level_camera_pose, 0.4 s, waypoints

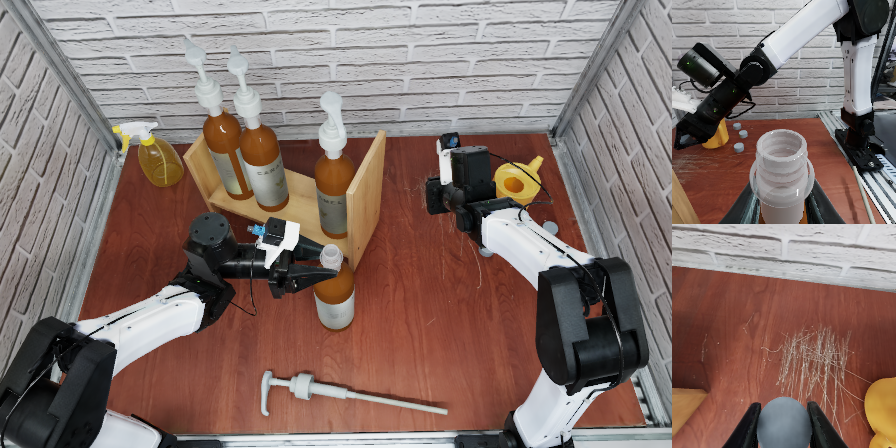R 193 757 547, -13 66 74, 99 0 16, 31. L -31 642 315, 100 1 -4, -4 0 -100, 29. Camera 892, -3 86 52, 100 3 0
R548689387487566574599500516031 L492660329600501496496500400029

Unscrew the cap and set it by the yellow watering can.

R560705398520564574597499475000 L492660329600501496496500400000
